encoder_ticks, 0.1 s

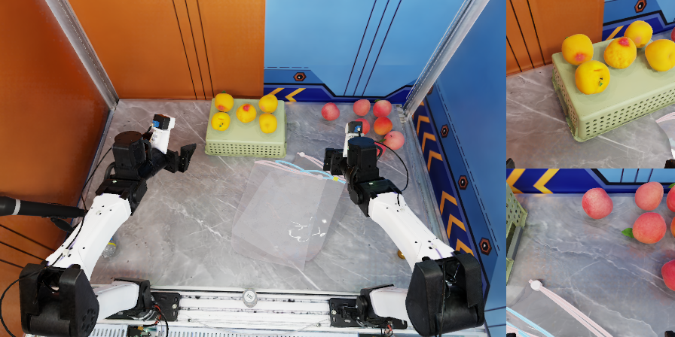R joints 12 80 51 -7 11 6, 407 -250 185, 83 -2 -56, -1 -100 3, 86. L joints -5 73 49 -1 19 7, 396 218 235, 83 -39 -39, -42 -91 1, 87. Camera -99 -11 933, 51 3 -86, 3 -100 -1
2184,2955,2627,1974,2174,2114,86,1996,2880,2607,2039,2262,2133,87

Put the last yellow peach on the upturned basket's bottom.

2150,2897,2570,2025,2185,2115,87,1996,2880,2607,2039,2262,2133,88
